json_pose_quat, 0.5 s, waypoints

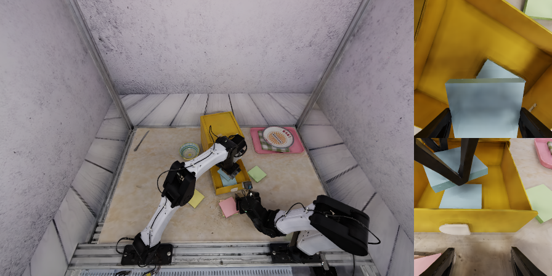R 244 -121 43, 83 17 -52, 22 -98 2, 63. L 351 -48 85, 12 -10 -99, -73 -69 -2, 73. Camera -124 61 884, 66 -1 -75, -1 -100 0
{"right": {"position": [0.244, -0.121, 0.043], "rotation": [0.042, -0.867, -0.101, -0.486], "gripper": 0.063}, "left": {"position": [0.351, -0.048, 0.085], "rotation": [0.023, 0.915, -0.395, 0.076], "gripper": 0.073}}

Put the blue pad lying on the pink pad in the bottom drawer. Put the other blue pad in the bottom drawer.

{"right": {"position": [0.242, -0.125, 0.043], "rotation": [0.047, -0.865, -0.098, -0.490], "gripper": 0.062}, "left": {"position": [0.355, -0.048, 0.041], "rotation": [0.030, 0.909, -0.409, 0.074], "gripper": 0.050}}
